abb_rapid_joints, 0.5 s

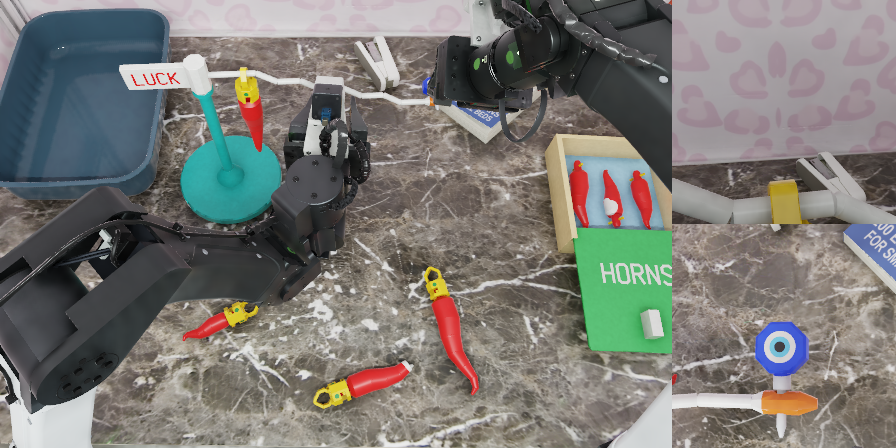R joints 20 105 103 -55 -2 21, 440 -135 217, 48 23 -84, 7 -97 -23, 45. L joints -46 117 58 62 -41 2, 446 13 177, 100 -7 1, -7 -100 0, 47. Camera -2 3 716, 46 1 -89, 1 -100 0
T_ROB_R: MoveAbsJ [19.5,105.1,102.5,-54.6,-1.9,20.6], vmax, fine, tool0;
T_ROB_R: g_MoveTo 44.8;
T_ROB_L: MoveAbsJ [-46.0,117.5,57.9,62.0,-41.5,2.2], vmax, fine, tool0;
T_ROB_L: g_MoveTo 46.6;

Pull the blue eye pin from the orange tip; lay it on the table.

T_ROB_R: g_MoveTo 45.7;
T_ROB_L: MoveAbsJ [-46.3,117.6,58.4,61.1,-43.7,2.4], vmax, fine, tool0;
T_ROB_L: g_MoveTo 0.0;
